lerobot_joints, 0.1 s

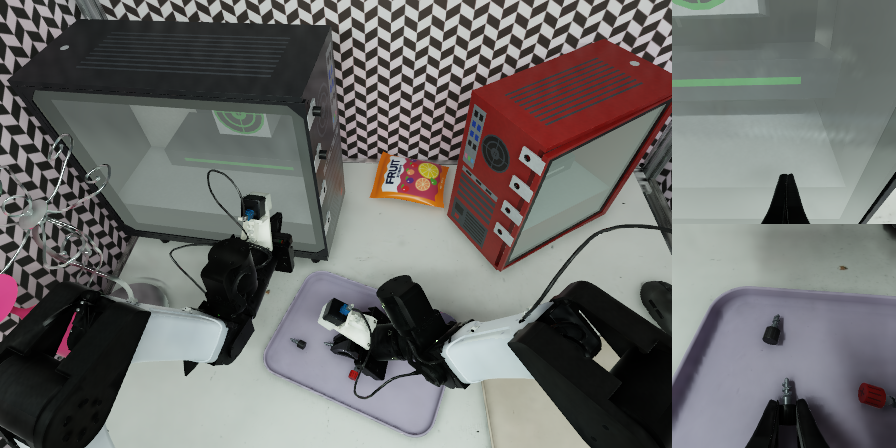R joints 41 117 51 25 -29 -22, 296 61 16, 18 79 -58, 97 -23 -1, 13. L joints -20 106 40 60 -11 -1, 470 169 151, 98 -16 -12, -16 -99 0, 0. Camera 2 -2 725, 62 9 -78, 5 -100 -8
{"right_j1.pos": 40.5, "right_j2.pos": 116.8, "right_j3.pos": 51.0, "right_j4.pos": 24.6, "right_j5.pos": -28.7, "right_j6.pos": -22.5, "right_grip.pos": 14, "left_j1.pos": -19.7, "left_j2.pos": 106.3, "left_j3.pos": 40.5, "left_j4.pos": 59.9, "left_j5.pos": -10.6, "left_j6.pos": -1.0, "left_grip.pos": 0}

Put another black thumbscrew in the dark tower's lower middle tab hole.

{"right_j1.pos": 40.2, "right_j2.pos": 113.0, "right_j3.pos": 50.9, "right_j4.pos": 21.2, "right_j5.pos": -28.8, "right_j6.pos": -23.3, "right_grip.pos": 6, "left_j1.pos": -19.7, "left_j2.pos": 106.8, "left_j3.pos": 41.1, "left_j4.pos": 59.7, "left_j5.pos": -10.7, "left_j6.pos": -0.9, "left_grip.pos": 0}
